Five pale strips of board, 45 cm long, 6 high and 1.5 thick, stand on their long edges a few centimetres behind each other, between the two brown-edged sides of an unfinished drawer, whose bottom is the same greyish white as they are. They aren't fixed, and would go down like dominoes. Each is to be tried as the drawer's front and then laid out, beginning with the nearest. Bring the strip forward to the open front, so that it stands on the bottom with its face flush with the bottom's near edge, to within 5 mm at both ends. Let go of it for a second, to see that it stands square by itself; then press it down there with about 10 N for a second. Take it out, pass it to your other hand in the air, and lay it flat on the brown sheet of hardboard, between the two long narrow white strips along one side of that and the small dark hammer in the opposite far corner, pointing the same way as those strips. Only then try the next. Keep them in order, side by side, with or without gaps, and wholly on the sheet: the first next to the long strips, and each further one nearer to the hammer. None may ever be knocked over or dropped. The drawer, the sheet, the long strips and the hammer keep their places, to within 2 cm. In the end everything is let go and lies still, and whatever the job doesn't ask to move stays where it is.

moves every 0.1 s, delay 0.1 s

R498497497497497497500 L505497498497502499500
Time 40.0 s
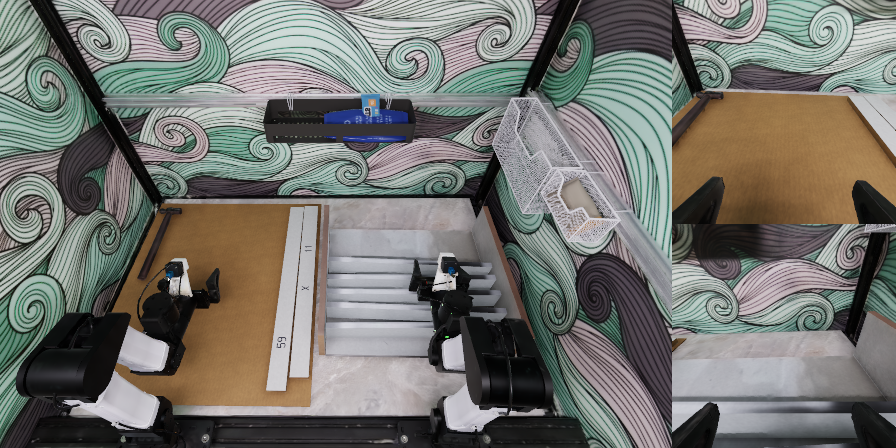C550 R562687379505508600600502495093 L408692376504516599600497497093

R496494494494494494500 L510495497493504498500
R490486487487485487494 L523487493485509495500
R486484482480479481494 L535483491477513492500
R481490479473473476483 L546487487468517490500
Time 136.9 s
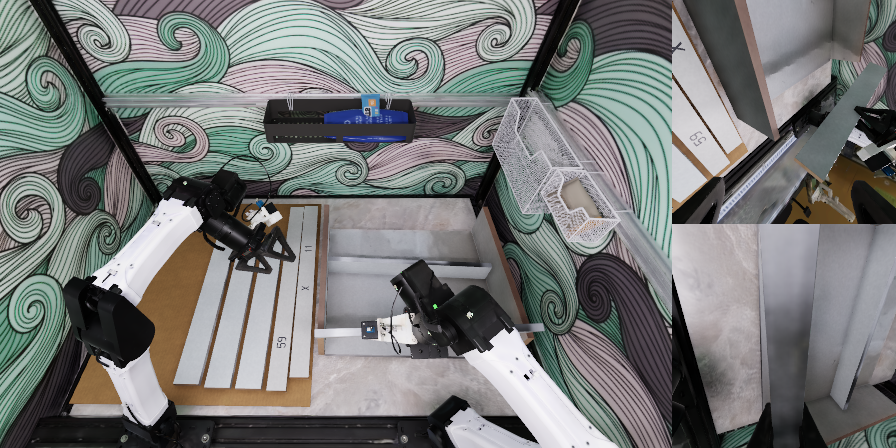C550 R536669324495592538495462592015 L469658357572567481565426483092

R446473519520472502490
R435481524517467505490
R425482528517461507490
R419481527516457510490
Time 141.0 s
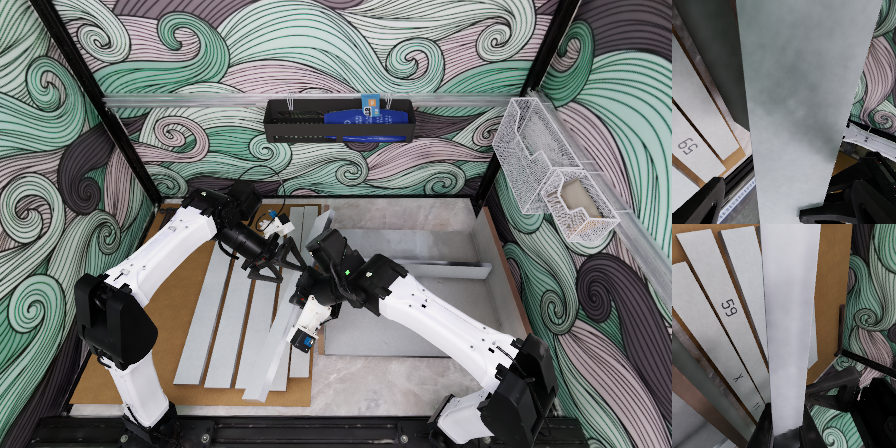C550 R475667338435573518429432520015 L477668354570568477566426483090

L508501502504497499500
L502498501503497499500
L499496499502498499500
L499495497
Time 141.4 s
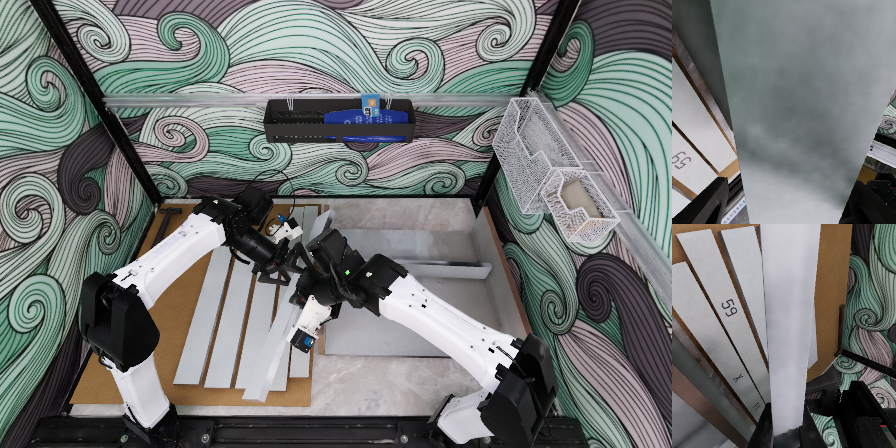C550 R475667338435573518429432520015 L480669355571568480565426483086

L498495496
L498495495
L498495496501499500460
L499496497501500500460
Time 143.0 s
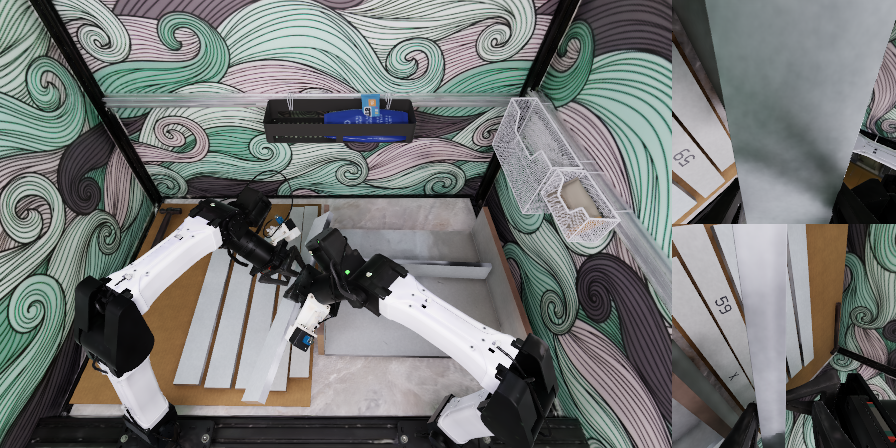C550 R474666339434572520430431519038 L479670354570569482567428483061

R516489494 L502494500
R530480498497504497500 L494497505501500500490
R542473504496508497500 L485501510501499503490
R552488521490518493500 L463510522502497509490
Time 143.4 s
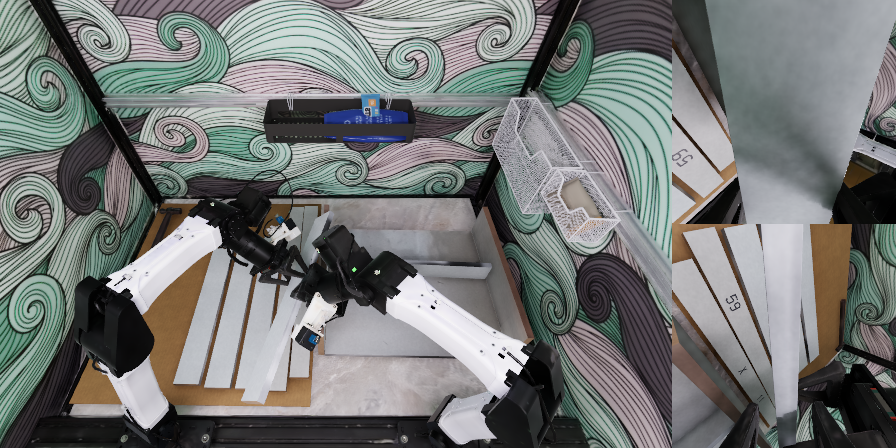C550 R481661340436574522430433524038 L478668354570569482566427482061

R557509532484525489500 L443520533502495515490
R558526540478531487500 L427531541503493521490
R558536544475535485500 L420539542502494525490
R558539545475536485500 L417542534501495527490
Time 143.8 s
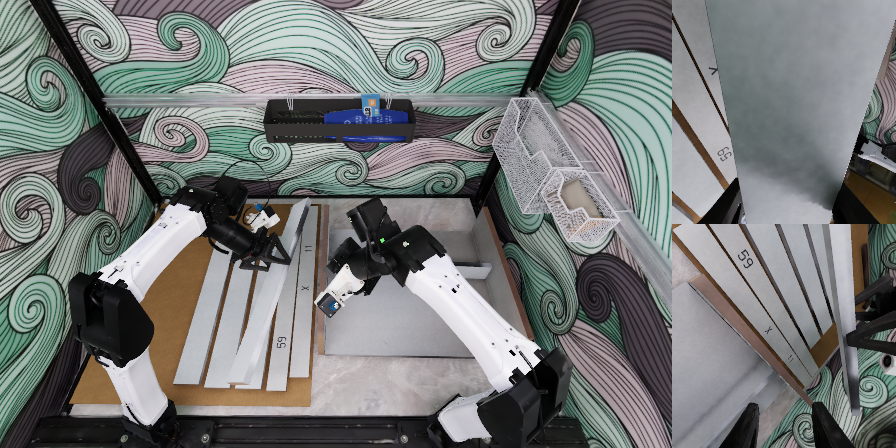C550 R500662355452583529437445554038 L461671367564577492575436484061

R558538544476537485500 L415543529501496528490
R558540543477537486500 L412545520500496529490
R557542541477537486500 L410546514499496530490
R556545540478536486500 L409548507498496531490
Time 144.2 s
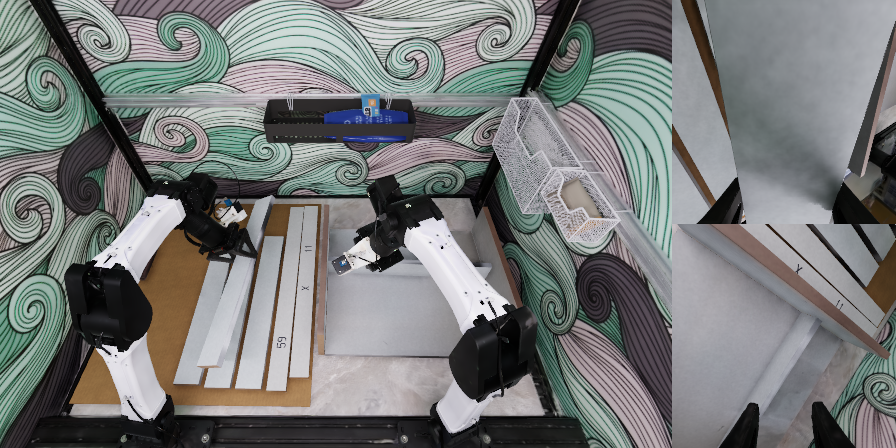C550 R518673372474593525459466585038 L436680377546589500588454489061

R555547538478536487500 L407553500497495531490
R551550534479533487500 L406556496496495532490
R548552530480531488500 L405554496498495532490
R536550518483524491500 L414553499499496530490
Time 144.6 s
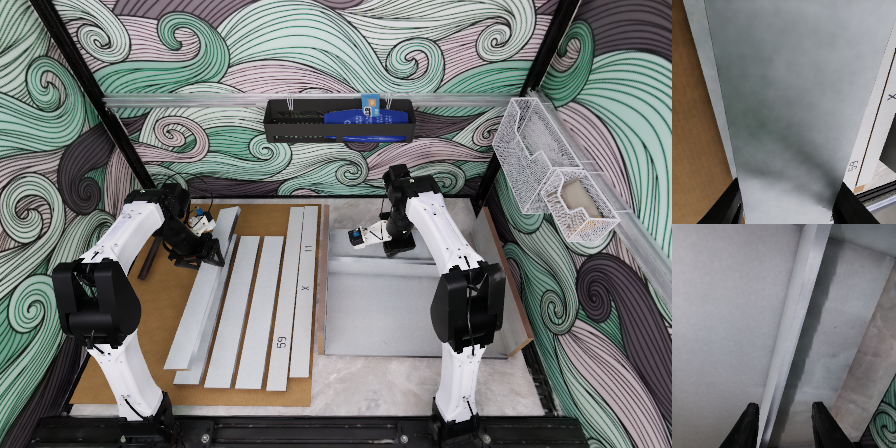C550 R535687388493599514490485598038 L411694377524597501597476497061

R526546508486517493500 L422555500500497527490
R515535499490510495500 L445553499499499521490
R509525498493506497500 L464552499498500516490
R505518497495503498500 L478543498497501512490
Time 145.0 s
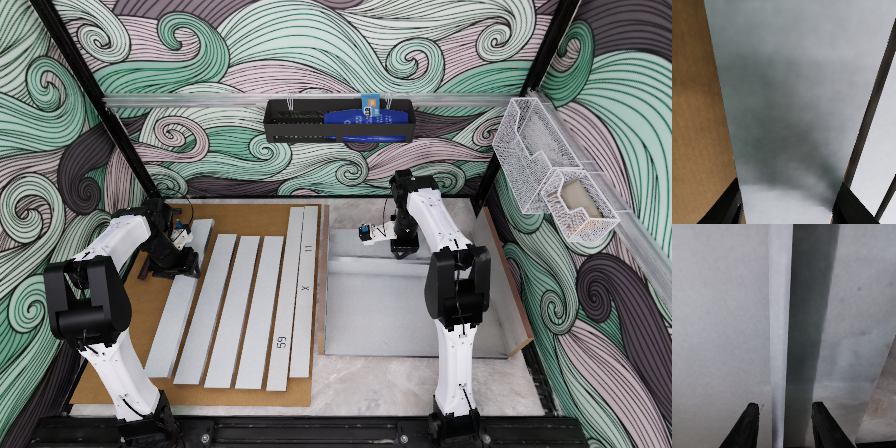C550 R541696391500600507504493600038 L394707378508600504600492501061

R503516497495502499500 L484534497497501509490
R502516495494501499500 L485523496497501508490
R502516495494500499500 L486517494496500508490
R502515495494500499500 L487516491494500508490
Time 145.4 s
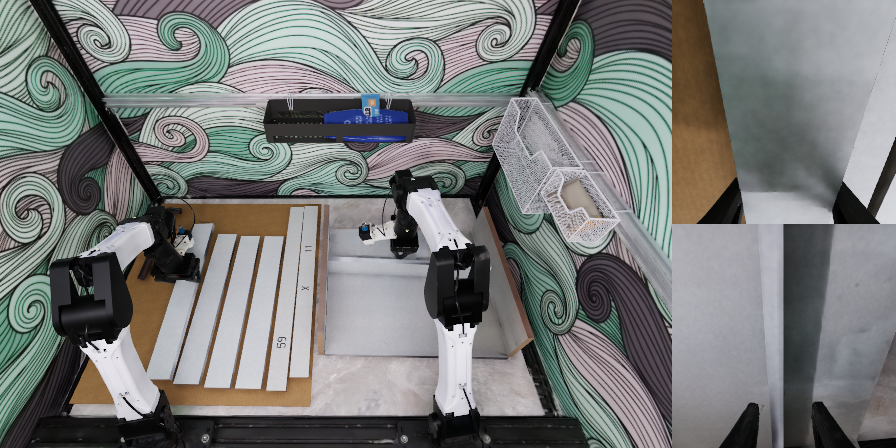C550 R541697391500600507506493600038 L393711380506600507600494499061

R502514495494500499500 L487516489493500507490
R502512495495500500500 L488516488493500507490
R502506495497500500500 L488515488493500507490
R502501496 L489513489494499507490
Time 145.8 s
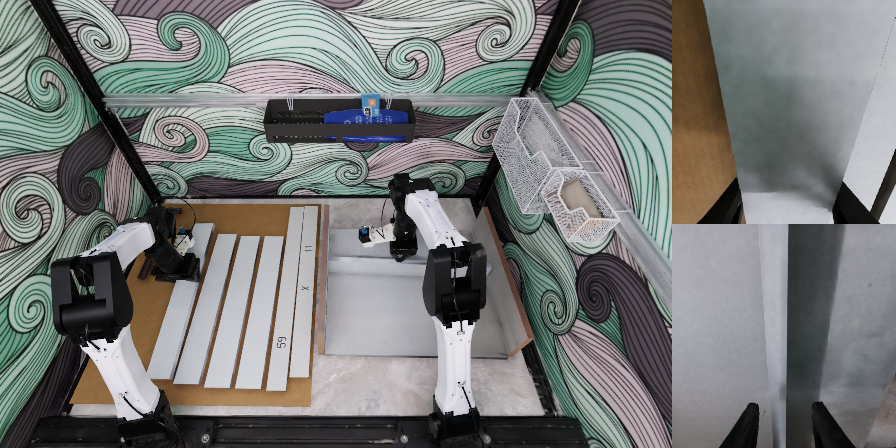C550 R542700391501600504506496600038 L393713379505600505600495499061

R501501496 L491508491495499505490
R500501496 L493504495497500504490
R500500496 L496501497
R499499498 L499500498
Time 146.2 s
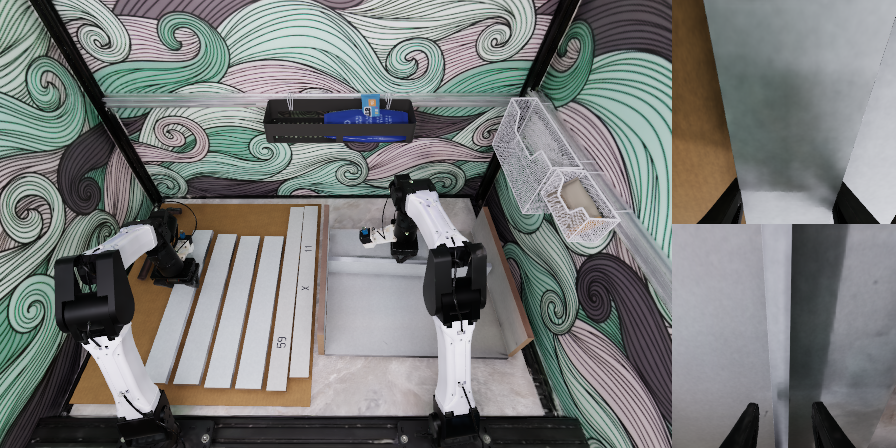C550 R542701390501600502506498600038 L391715377500600502600500500061

R499498499
R499497500
R499497500
R499497500
R499497501
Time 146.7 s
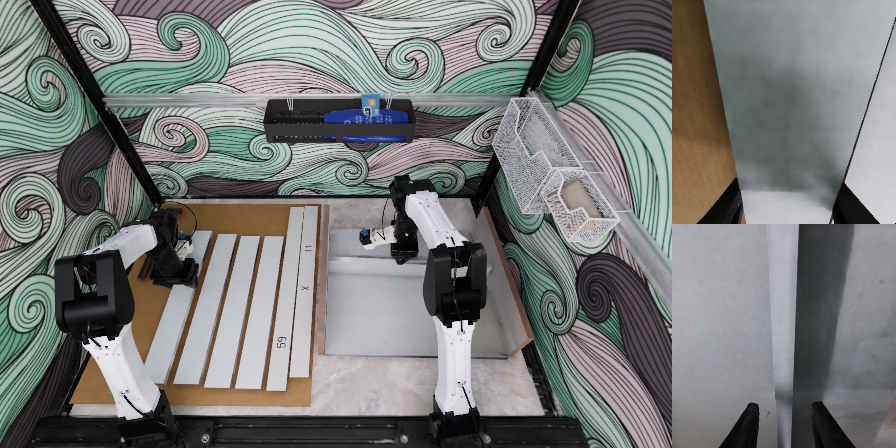C550 R542701390501600502506498600038 L390716377500600501600500500061

R499497501
R499497501
R499497501
R499497501
R499497501
R500497501
R500497501
R500497501
R500498501
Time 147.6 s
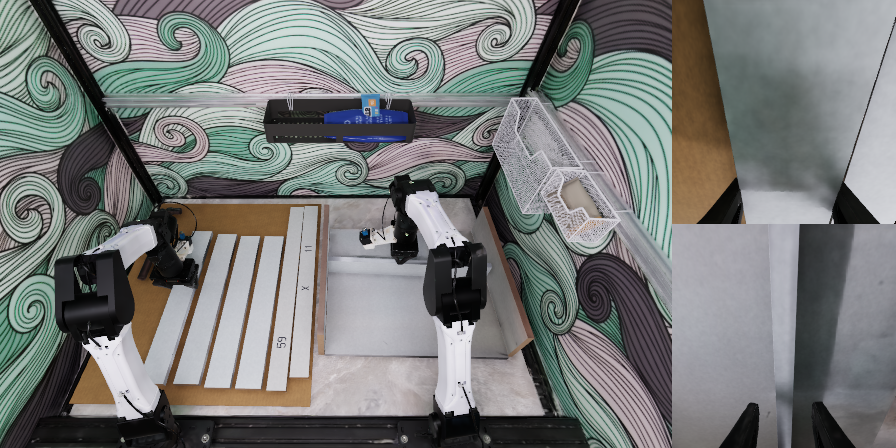C550 R542701390501600502506498600038 L390716377500600501600500499061

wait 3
R500504501 L500505500
R500508501 L500511500499499500490
R500514501 L500516500
R500519500 L500519500
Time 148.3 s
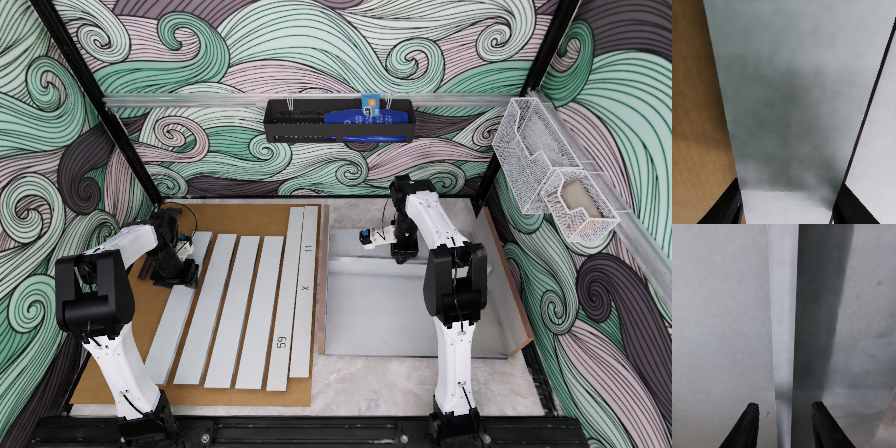C550 R542702389501600502506498600038 L390717377500600500600500499061

R500522501 L500517500
R500522503 L499512502
R499518505 L499508502
R499514506 L500507500
